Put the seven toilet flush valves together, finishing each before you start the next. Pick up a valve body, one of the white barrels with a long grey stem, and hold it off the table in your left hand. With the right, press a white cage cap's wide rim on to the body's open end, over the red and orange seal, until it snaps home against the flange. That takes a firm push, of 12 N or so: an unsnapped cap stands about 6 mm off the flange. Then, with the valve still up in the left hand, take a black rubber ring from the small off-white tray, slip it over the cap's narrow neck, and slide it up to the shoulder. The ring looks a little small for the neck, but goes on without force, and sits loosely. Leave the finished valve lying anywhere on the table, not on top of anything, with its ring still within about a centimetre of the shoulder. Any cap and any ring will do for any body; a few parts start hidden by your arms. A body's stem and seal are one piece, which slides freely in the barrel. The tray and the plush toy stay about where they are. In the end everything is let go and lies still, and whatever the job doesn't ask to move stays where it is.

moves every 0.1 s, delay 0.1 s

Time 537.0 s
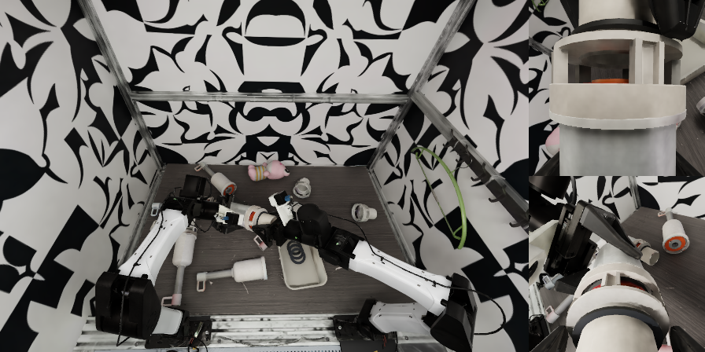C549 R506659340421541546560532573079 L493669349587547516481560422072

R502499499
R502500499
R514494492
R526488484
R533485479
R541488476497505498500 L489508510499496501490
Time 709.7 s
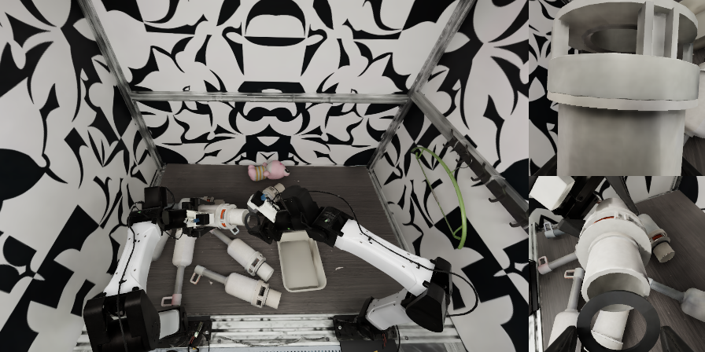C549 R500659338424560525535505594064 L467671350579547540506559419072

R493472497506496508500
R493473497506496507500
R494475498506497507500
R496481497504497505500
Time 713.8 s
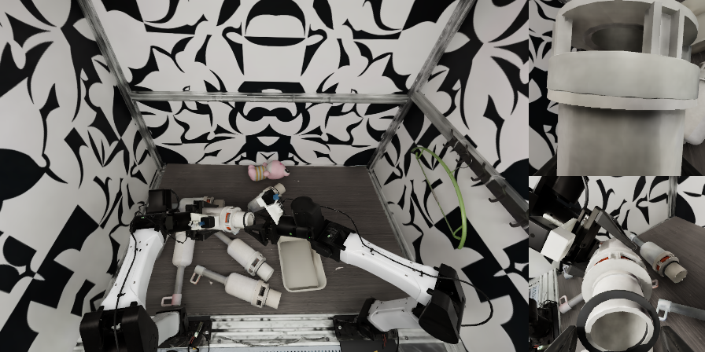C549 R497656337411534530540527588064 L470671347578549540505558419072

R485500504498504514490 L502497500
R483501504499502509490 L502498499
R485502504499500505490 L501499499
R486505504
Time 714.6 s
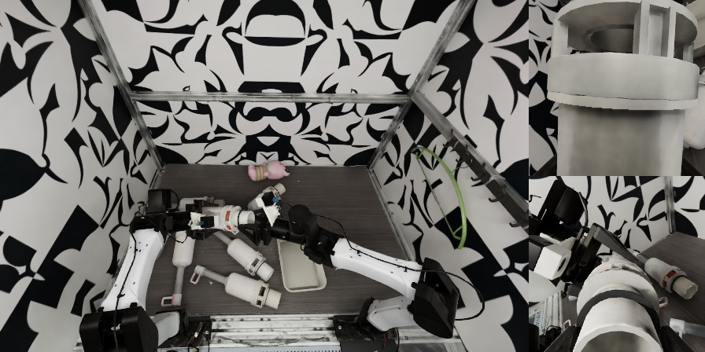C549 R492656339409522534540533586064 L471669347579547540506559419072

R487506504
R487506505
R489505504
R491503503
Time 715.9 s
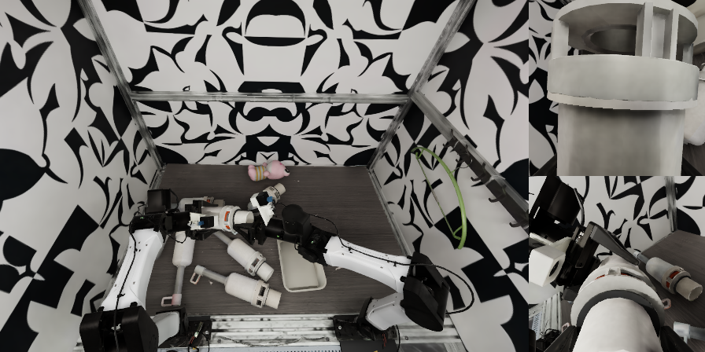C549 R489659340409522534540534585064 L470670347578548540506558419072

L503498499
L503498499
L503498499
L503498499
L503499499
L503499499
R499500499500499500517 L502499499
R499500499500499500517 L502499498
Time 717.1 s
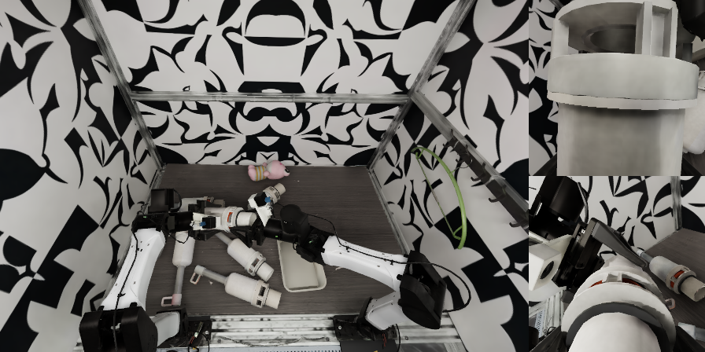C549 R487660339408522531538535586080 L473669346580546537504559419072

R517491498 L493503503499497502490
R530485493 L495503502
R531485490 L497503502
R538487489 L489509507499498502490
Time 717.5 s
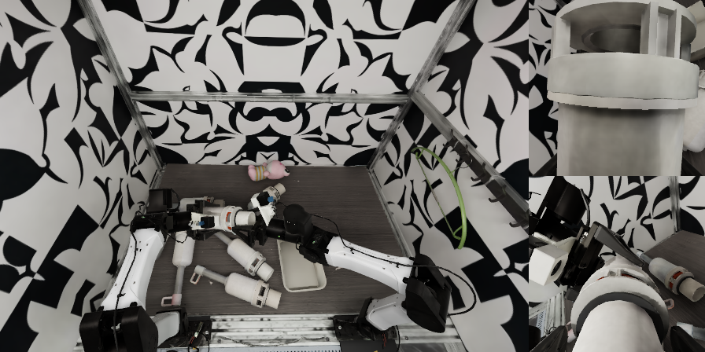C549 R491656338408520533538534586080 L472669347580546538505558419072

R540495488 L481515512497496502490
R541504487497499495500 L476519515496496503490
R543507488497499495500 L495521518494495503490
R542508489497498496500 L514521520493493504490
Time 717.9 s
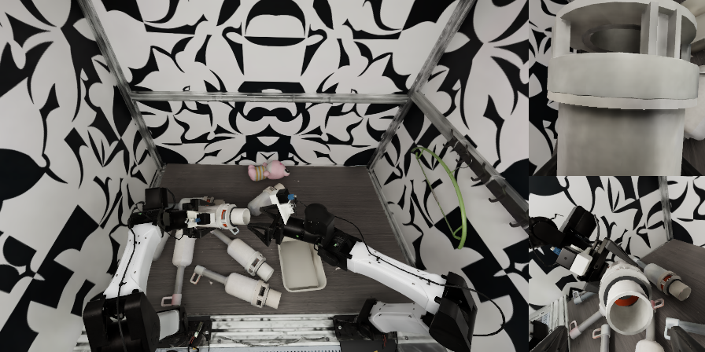C549 R503648337408517536539534586080 L467673350578548540508555417072

R543513491497498495500 L527522524491491504490
R530515492497497495500 L520521520492491503490
R525515491497496495500 L518523522491487504490
R523516490497495496500 L520523523490485504490
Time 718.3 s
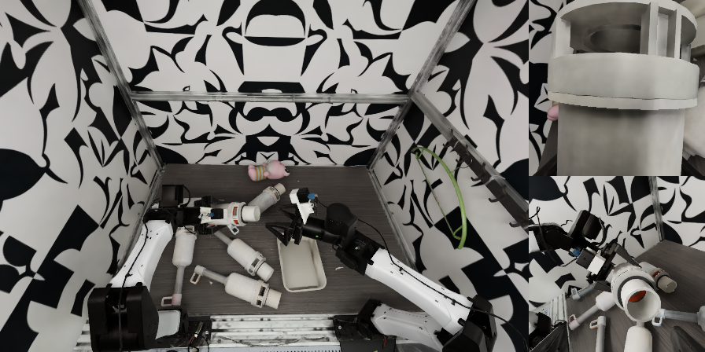C549 R514646336409517537541533585080 L475677355576553538508550414072

R528517492496496496500 L530525525489484505490
R522514491497497497500 L522521520491487504490
R512512490497496497500 L520519523492485504490
R504514490497496497500 L521516526493484504490
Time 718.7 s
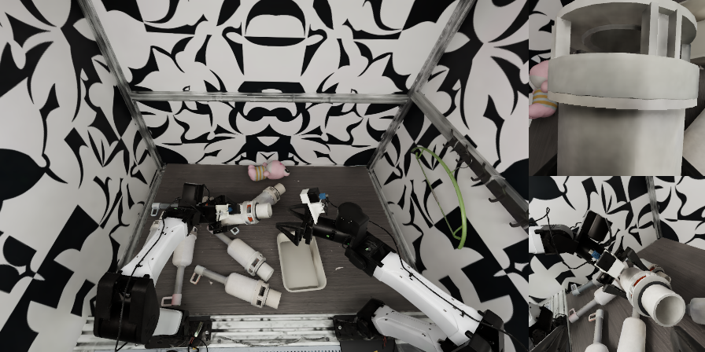C549 R521646336409517537541534585080 L485683358571560537513540409072

R502516493497497496500 L530515529493483505490
R503515495497498497500 L524508525497486504490
R503514495498498497500 L522506527498485504490
R503512496498499497500 L523506528497484504490
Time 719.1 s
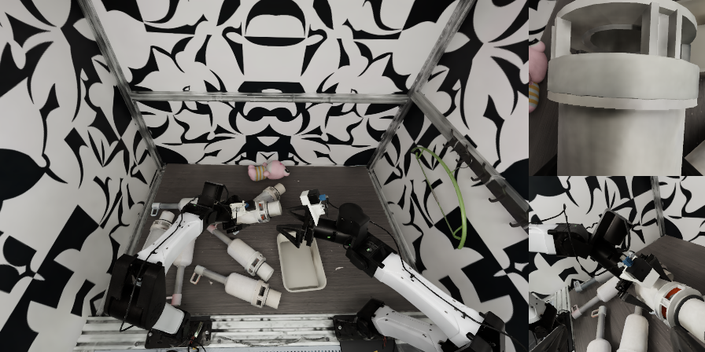C549 R522648335408519534539534585080 L494689361565568535519530407072

R502506497 L531509531496484504490
R501501498 L525507525498487503490
L524508523497486503490
L525508525497484504490
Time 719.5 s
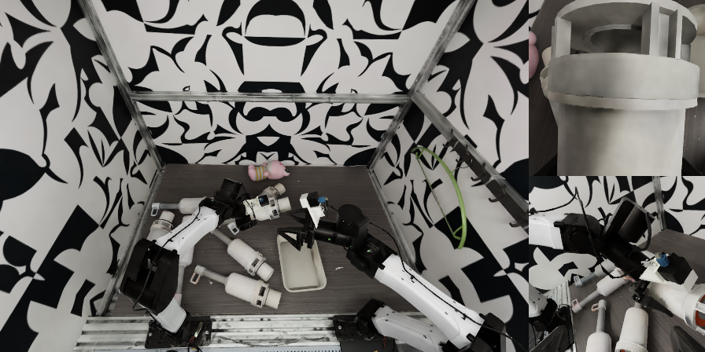C549 R522650334408521533539535585080 L504693366559573535526523406072

L532510528496483504490
L525509521497487504490
L523513518495486504490
L524514519494485505490
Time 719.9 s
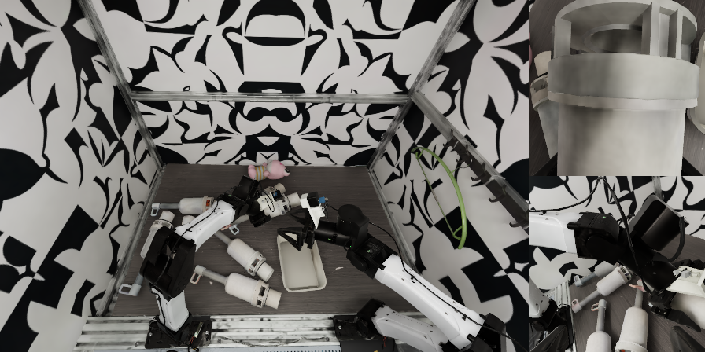C549 R522650334408522533539535585080 L515696370554577535534518408072

L530516524494484505490
L522514518496487505490
L522518513495487505490
L522520514494486505490
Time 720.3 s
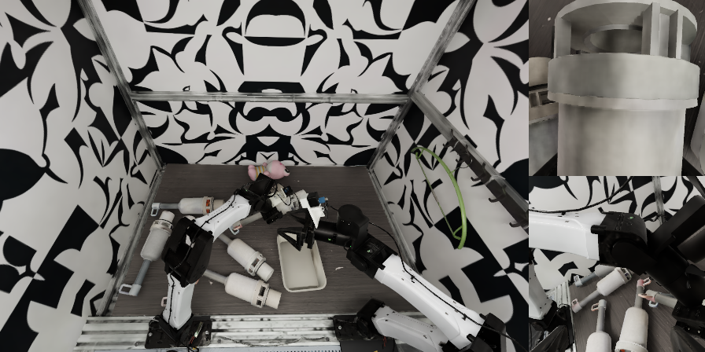C549 R522650334408522533539535585080 L524700375548581533542512410072

L529522520494485505490
L520519517496487505490
L515524511495487506490
L511526508495488506490
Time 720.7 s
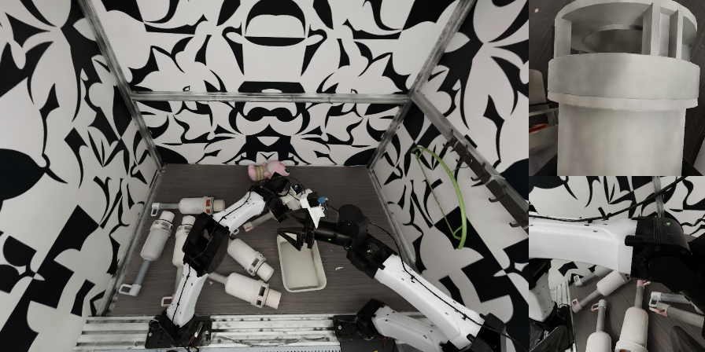C549 R522650334408522533539535585080 L533706379543585530550506414072

L513525511496488505490
L509523510498490505490
L503522507499492505490
L499519506501494504490
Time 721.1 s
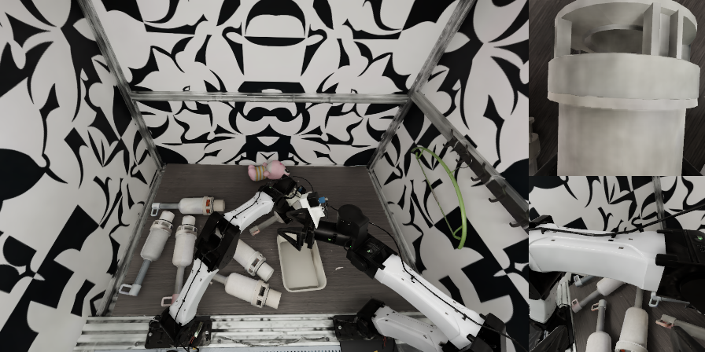C549 R522650334408522533539535585080 L538713380538589527556501417072

L499516506503495504490
L499514507504496503490
L499516507504496503490
L499518507504496503490
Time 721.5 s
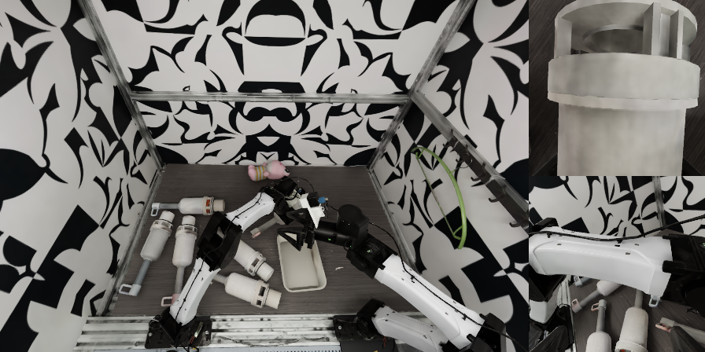C549 R522650334408522533539535585080 L538715380537589526558500419072

L499521506504497503490
L499522506504497504490
L498519507504497504490
L499515507504497503490
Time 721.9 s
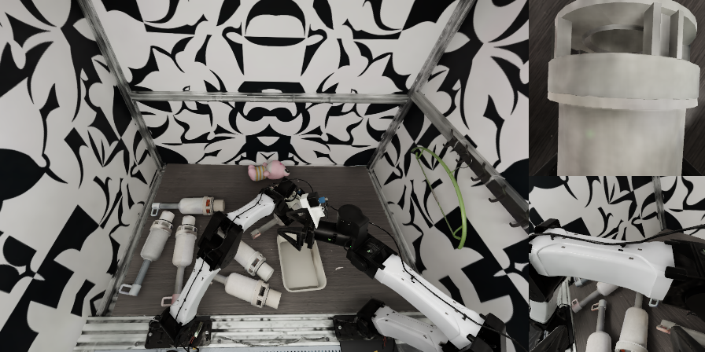C549 R522650334408522533539535585080 L537718380536589526559499419072

L499512507504497503490
L499510506504498503490
L499510506504498503490
L499510506504498503490
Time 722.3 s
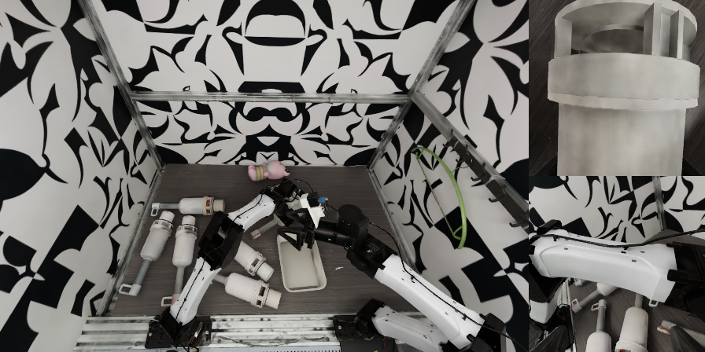C549 R522650334408522533539535585080 L538719380536589526559500419072

L498510505504498503490
L498508503503498502490
L499505501
L497504499
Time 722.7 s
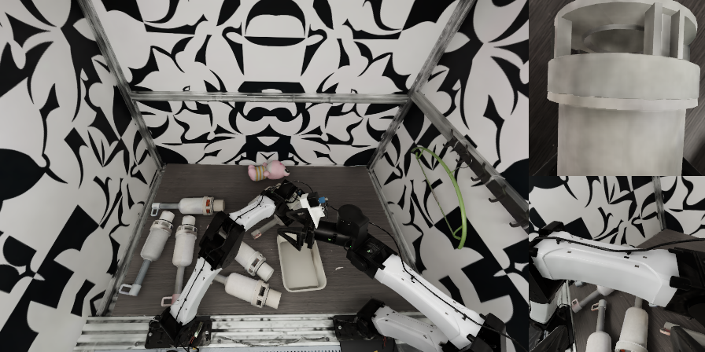C549 R522650334408522533539535585080 L538720382535588530560503420072

L496504497
L496504497
L496504496
L496504496
L497504496
L497504496
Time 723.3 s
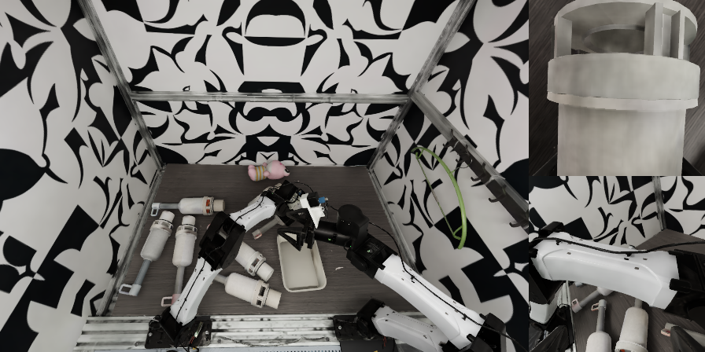C549 R522650334408522533539535585080 L538721382535588532561505421072

L497503496
L497503496
L497503496
L497503496
L497503496498500502516
L497503496498500502516
L498502497498500501513
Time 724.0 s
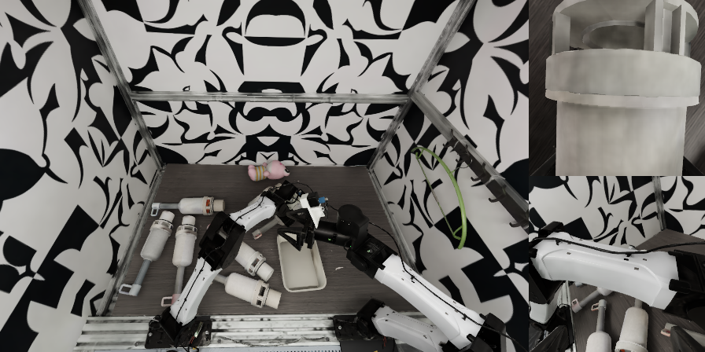C549 R522650334408522533539535585080 L537722381533589530561504421080

L504494505
L508491509504501496500
L509490508504501496500
L506477506504501497500
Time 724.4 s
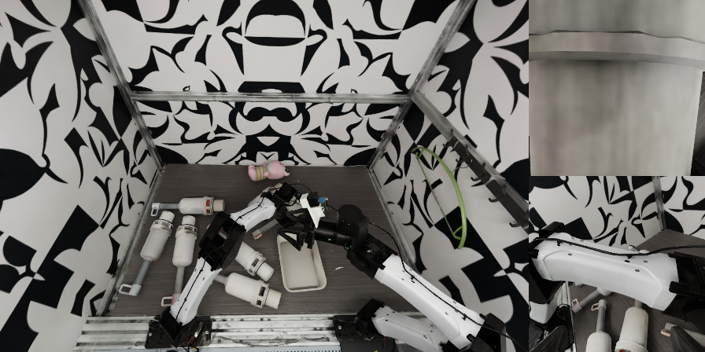C549 R522650334408522533539535585080 L535724379531591527561503421087

L502465503504501497500
L498451499503501498500
L493441493
L492433493502501498500
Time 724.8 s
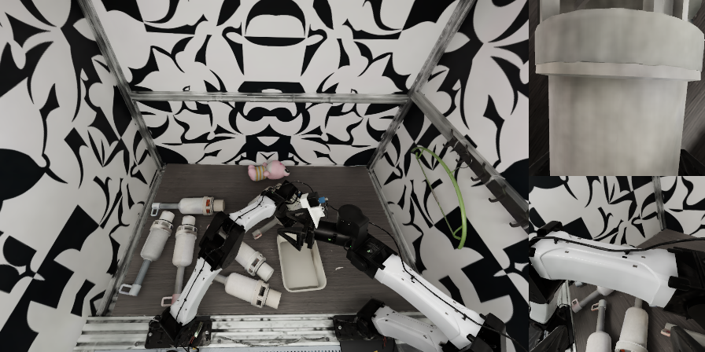C549 R522650334408522533539535585080 L536720379531591528561503421087

L492430493503501497500
L494446494503501497500
L494466494
L495481495
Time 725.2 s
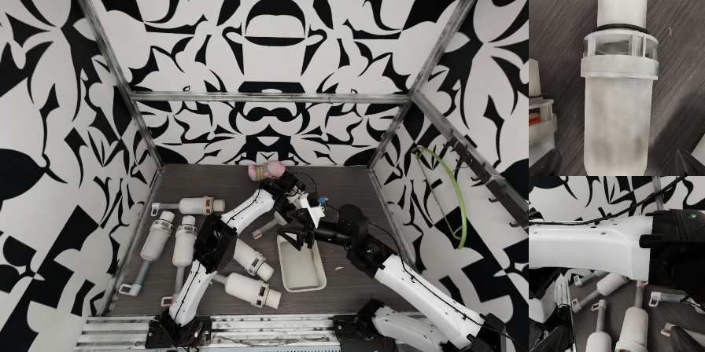C549 R522650334408522533539535585080 L535705379533590530561504421087

L496486497
L497485498
L498485499
L499485500
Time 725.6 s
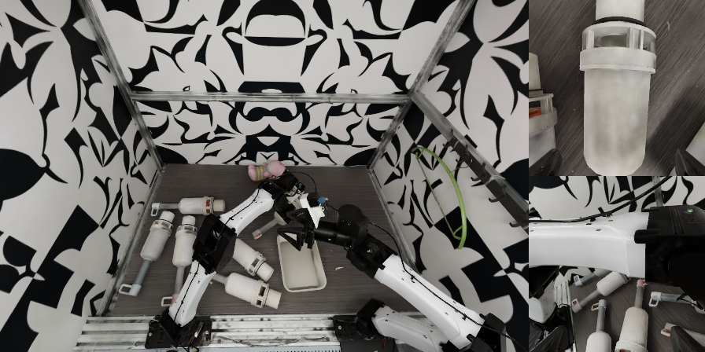C549 R522650334408522533539535585080 L534704377532590528561504420087

L499489501
L499496501
L500502501
L500504501
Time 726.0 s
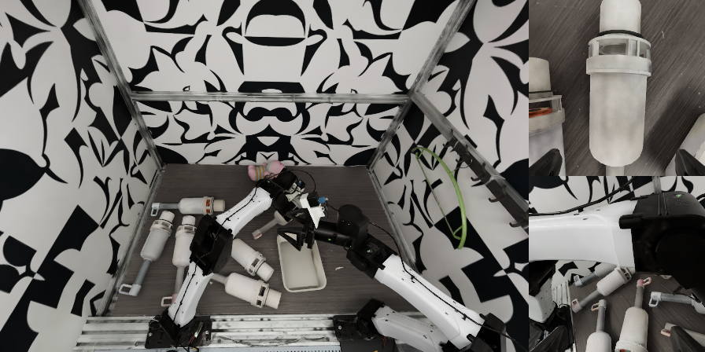C549 R522650334408522533539535585080 L534700378534589530560504420087

L500504500
L501504500
L501504500
L500504500
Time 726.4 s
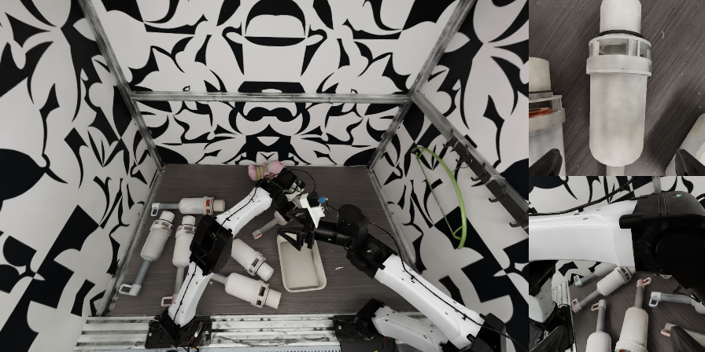C549 R522650334408522533539535585080 L534700378534589530560504420087

L500504500
L500504500
L500504500
L500504500
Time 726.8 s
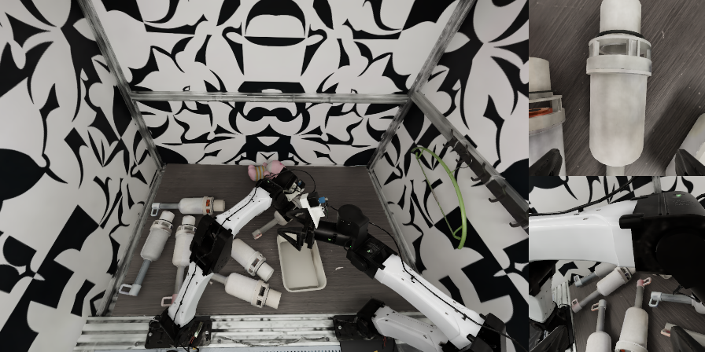C549 R522650334408522533539535585080 L534700378534589530560504420087

L500504500
L500503500
L500503500
L500503500
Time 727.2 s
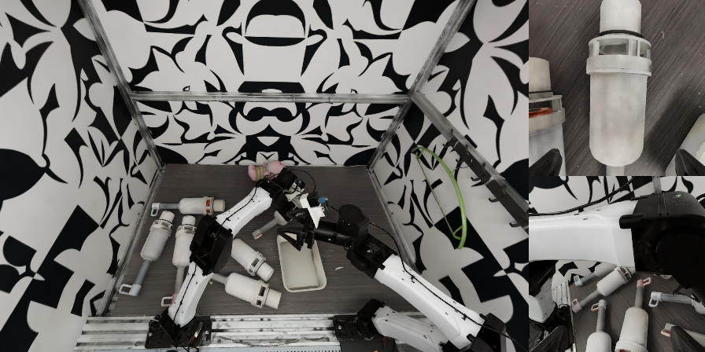C549 R522650334408521533539535585080 L534700378534589530560504420087

L500503500
L500503500
L500503500
L500503501
L500503501
done
